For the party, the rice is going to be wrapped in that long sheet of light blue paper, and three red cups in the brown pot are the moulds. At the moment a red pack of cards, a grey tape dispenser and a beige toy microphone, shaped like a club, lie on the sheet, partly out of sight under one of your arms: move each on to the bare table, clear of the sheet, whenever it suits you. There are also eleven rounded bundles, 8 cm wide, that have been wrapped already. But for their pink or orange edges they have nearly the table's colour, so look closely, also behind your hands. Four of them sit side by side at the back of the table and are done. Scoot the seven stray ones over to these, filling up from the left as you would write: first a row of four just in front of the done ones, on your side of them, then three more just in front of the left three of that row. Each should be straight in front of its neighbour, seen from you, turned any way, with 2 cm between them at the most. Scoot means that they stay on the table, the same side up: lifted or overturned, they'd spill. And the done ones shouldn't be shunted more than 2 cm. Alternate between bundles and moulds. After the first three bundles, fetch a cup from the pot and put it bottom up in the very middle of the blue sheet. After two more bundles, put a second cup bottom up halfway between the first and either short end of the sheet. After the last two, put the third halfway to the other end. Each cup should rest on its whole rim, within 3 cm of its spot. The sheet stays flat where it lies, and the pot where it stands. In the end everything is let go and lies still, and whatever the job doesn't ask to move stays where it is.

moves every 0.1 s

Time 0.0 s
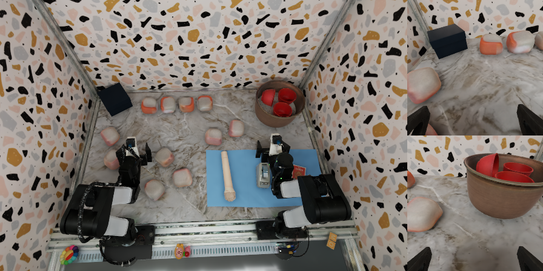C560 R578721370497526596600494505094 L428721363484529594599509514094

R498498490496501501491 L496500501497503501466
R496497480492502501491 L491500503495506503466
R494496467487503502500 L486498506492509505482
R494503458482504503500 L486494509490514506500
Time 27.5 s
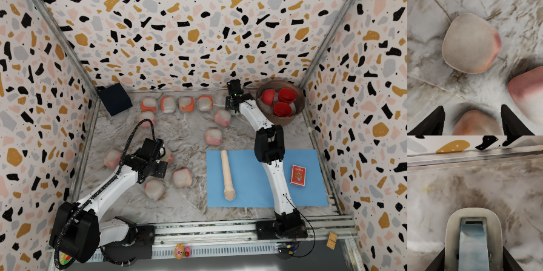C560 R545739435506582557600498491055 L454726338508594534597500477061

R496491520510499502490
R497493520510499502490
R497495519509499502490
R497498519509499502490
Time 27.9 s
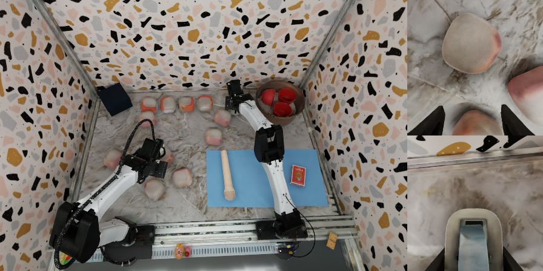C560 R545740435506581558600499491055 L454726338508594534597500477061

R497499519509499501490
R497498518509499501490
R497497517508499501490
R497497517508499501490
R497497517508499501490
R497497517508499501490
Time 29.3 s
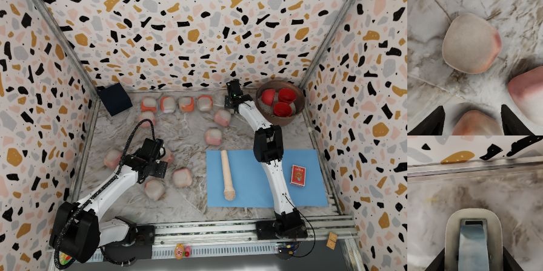C560 R544740439505578562600500493055 L454726338508594534597500477061

R500497506504500501490
R500497505503500501490
R501498502
R501498501
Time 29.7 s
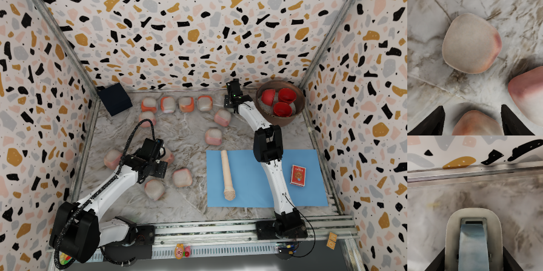C560 R543740440504576564600500493055 L454726338508594534597500477061

R501497500
R501498499
R501498499
R501498499
R501498499
R501498499
R501498499
R501498499
R501498499500500501520 L500508504
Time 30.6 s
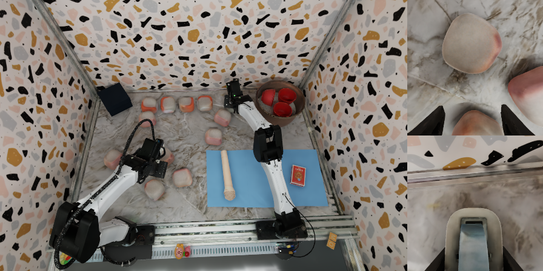C560 R543740441504576565600500493057 L454726338508594534597500477061

R501498499500500501520 L500515508
R501498497499500500514 L501522511501500499500
R500500492496500499500 L501525512
R498501490495499499500 L500528511
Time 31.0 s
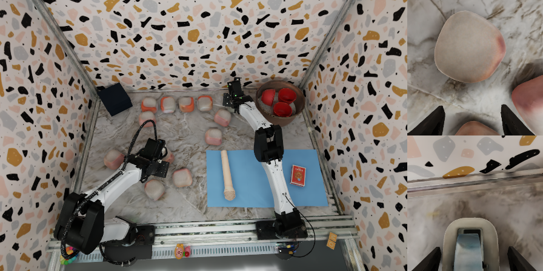C560 R544740443504574568600502492073 L455732340507594533597501477061

R498502490495499499500 L500528512503500499500
R499488489496500499500 L502522519503500499500
R499473488 L504515527503499499500
R499457488 L504507536503498499500
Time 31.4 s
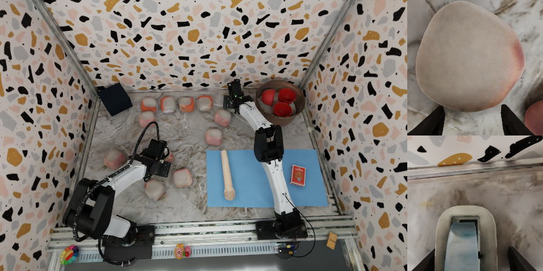C560 R545741439505578563600500492073 L455740344506595531597501478061

R497440489 L504499543504496498500
R496430490503500501500 L504495545505496498500
R495439494504500501500 L501495533504496498500
R494442490503499501500 L501497534503496499500
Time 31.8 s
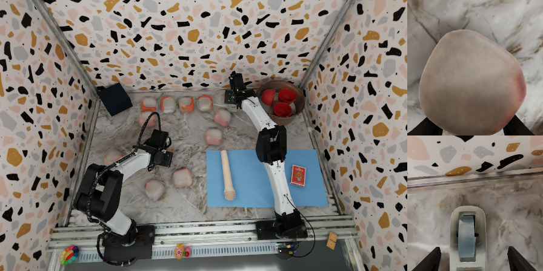C560 R545728437505578563600500492073 L457740355506594533598501481061

R493445484501498500500 L500498537502494499500
R493448482 L500498539501494499500
R488455473499494500500 L498499539500493499500
R484465464497490500500 L497500538499492500500
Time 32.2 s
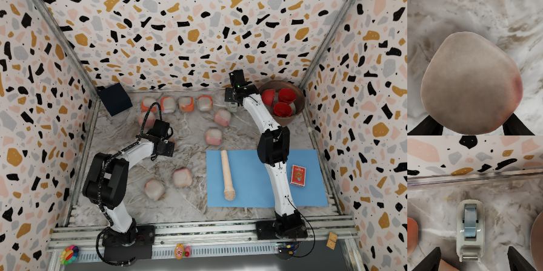C560 R544719431504580560600499495073 L458739368505594535599500485061

R484475462496489499500 L496501535499493500500
R482484462495487499500 L496502533499493500500
R481493462494486499500 L494502531498492501500
R480499459493485499500 L494502534498492501500
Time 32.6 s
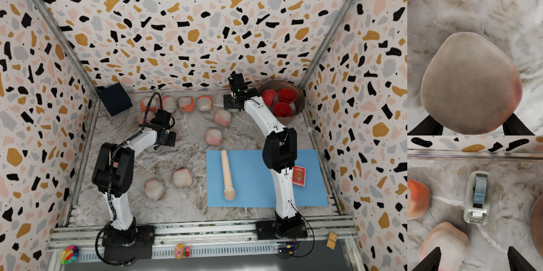C560 R541718417499585553600498506073 L459739380504594534599499490061

R479497459494484499500 L494502534499492501500
R478494460495484499500 L493503531498492501500
R478492460496484499500 L492503529498492501500
R479494460495484499500 L492504526498493501500
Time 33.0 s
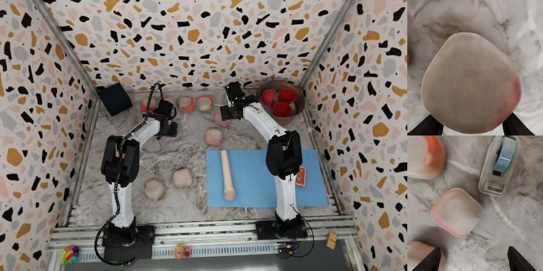C560 R536721403494590544598497520073 L459739391503594535600499495061

R480496459494484499500 L492504522498493501500
R481498458493484499500 L491504520498494502500
R482501455492484499500 L491504517498494502500
R483503453491484499500 L491504515498494502500
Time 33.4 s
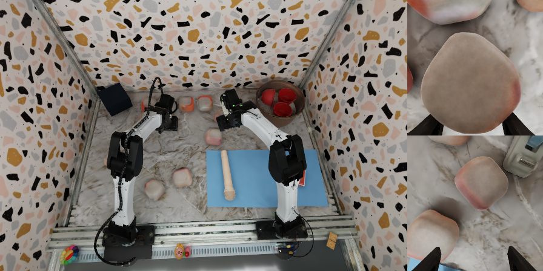C560 R531723391489593535594498534073 L459739398501594534600499499061

R484503455492485499500 L491505512498495501500
R488501467494488499500 L490505508498496501500
R490500471495490499500 L490505505498496501500
R491500475495491499500 L491505503498496501500
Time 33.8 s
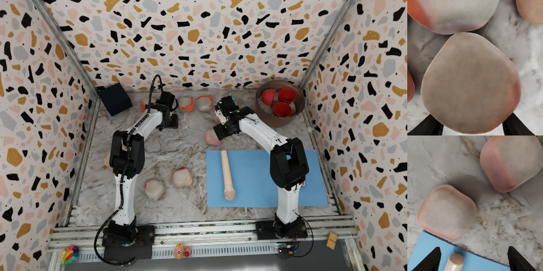C560 R528725381487595528590499544073 L459739400501594533600499501061

R492501474495491499500 L491505503499497501500
R493500476495492499500 L491505503499497501500
R494499479496493499500 L491505503499497501500
R495498482497494499500 L491505503499497501500
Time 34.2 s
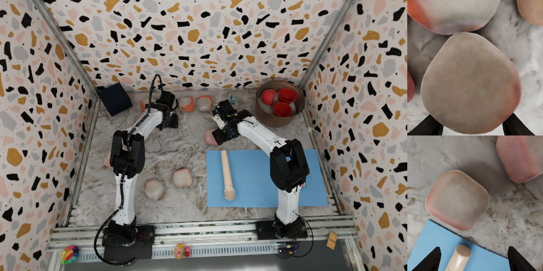C560 R526727376487596524587500549073 L459739401500594533600499501061

R496498483497494499500 L491505504499497501500
R496498483497495499500 L491505504500497501500
R496497484497495500500 L492504503
R496497484497495500500 L493503502
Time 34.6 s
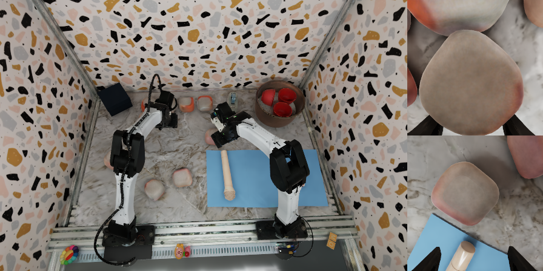C560 R526728373487597521585500552073 L458740401500595533600499503061

R497496486497496500500 L495502501
R498496489498497499500 L496502501
R499496491498497499500 L497502501
R500496492499497499500 L498501501
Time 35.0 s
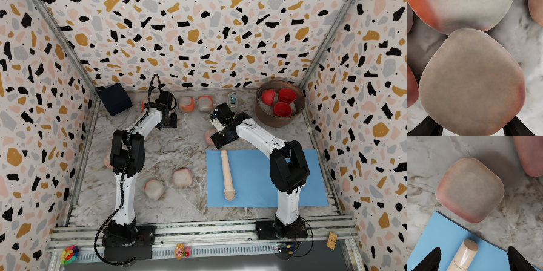C560 R525728372486597520585501553073 L457740401499595532600499503061

R500496492 L498501501
R500495492
R500496493
R500497496
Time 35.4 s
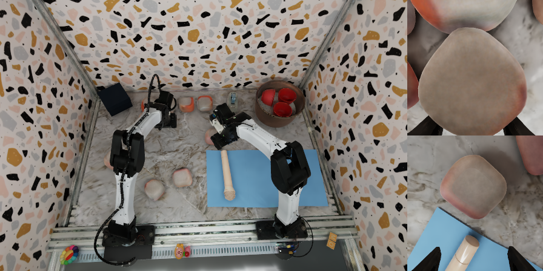C560 R525726370486597520584500555073 L457740402499595532600500504061

R500499498
R500501498
hold
hold
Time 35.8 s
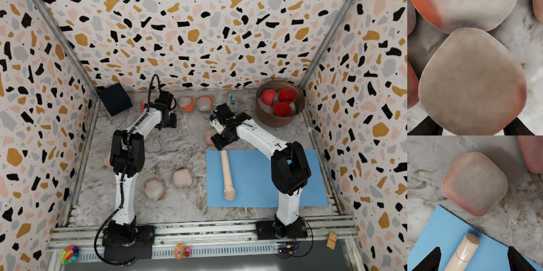C560 R525726370487597519583500555073 L457740402499595532600500504061

hold
R500503503500499501492 L501490492500500500534
R499506506500498501492 L501480484500500500534
R499508508500497500489 L503468475501502497518
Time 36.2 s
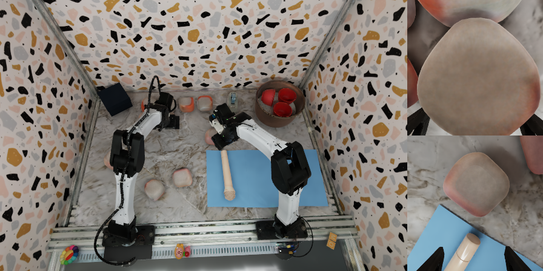C560 R525726370486597519582501557065 L456742399497595530600502505093

R499509510500497500493 L505451471504504495500
R499510511 L508443478508504493500
R497521513 L512441484512507488500
R496532515 L514448485514510484500
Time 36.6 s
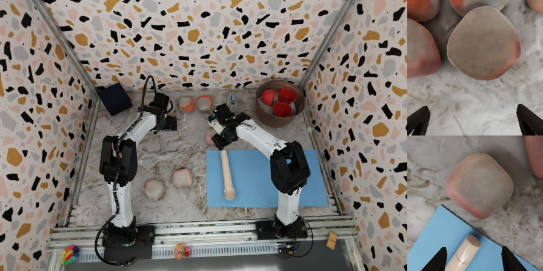C560 R524728370485597519581501559060 L455731392500593536600498504094

R496538516 L514455482515514482500
R497540514 L514453484517515480500
R492534518 L517448488520516479500
R486526524501501501500 L520445490522517478500
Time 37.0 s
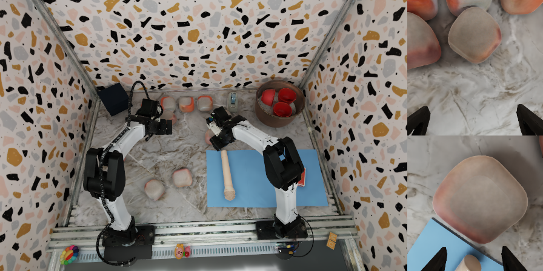C560 R522737373486597518580501559060 L454723386516587546599484495094

R475517531504503503500 L521446491522518479500
R467509536507504505500 L521448490521518480500
R469505531507505505500 L521455492518516483500
R465506530508504506500 L520456491518516484500
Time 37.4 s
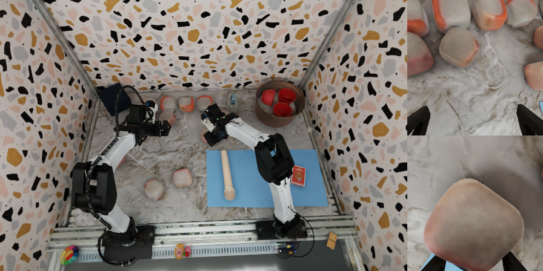C560 R514738380483596523581501558060 L455715383533576556594472483094

R463508531509505506500 L520454489518516483500
R467509530508505505500 L518457489517515485500
R464509532509508506500 L518453487518516484500
R463509533509512506500 L519450486520517483500
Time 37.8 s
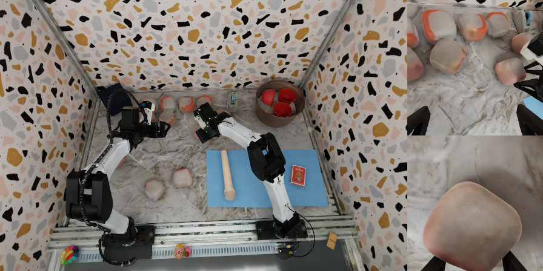C560 R504739386478593529583502556060 L456709380546565561589463473094

R470508529508511505500 L518456486518515485500
R471509530509514504500 L517452484519516484500
R473508531509516504500 L518448483521518483500
R473508535510517504500 L517444479523519481500
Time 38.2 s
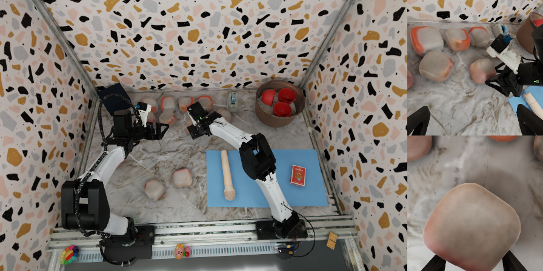C560 R494739393478590538588501548060 L456702377558550565581457461094

R476509534509516504500 L518441477524519480500
R483509529508514503500 L519440475525520479500
R488509526506512502500 L518439474525521479500
R493510521505510501500 L517439473525521480500
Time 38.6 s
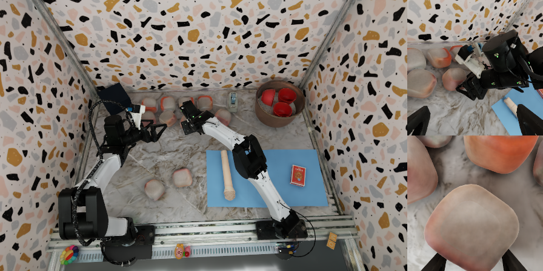C560 R487739399479586546592502539060 L458692374571528565568451446094

R495510519504508501500 L516438472526521481500
R498511514503507500500 L516447475522517486500
R499511512503506500500 L514449474521517488500
R500511510503505499500 L513453474520516489500
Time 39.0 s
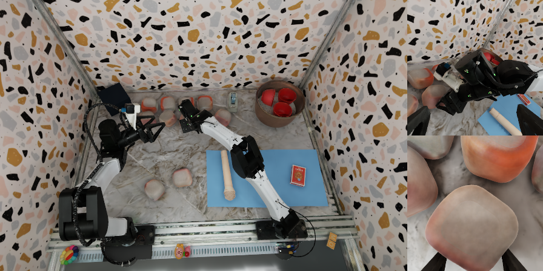C560 R486739401479585548593502536060 L459682371579506561555451432094

R500511510502504499500 L511458473519515489500
R500511510502504500500 L510468477515513493500
R500511510502504500500 L509474479512512494500
R501512509502504500500 L508477480511511495500
